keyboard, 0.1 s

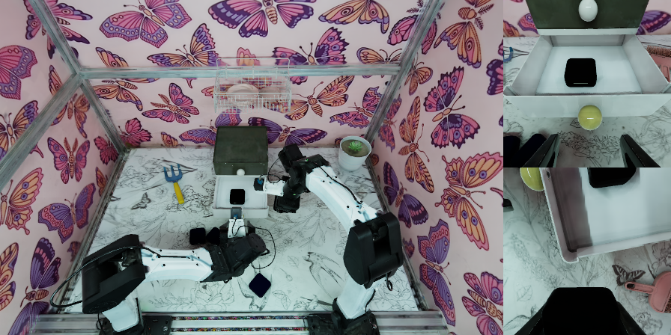R 92 744 459, -25 96 14, 19 -10 98, 57. L -51 783 401, 2 42 91, 100 0 -2, 57. Camera 907, -1 77 64, 100 1 0

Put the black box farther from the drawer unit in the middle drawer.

R> a18 r5 w7 q2 x41
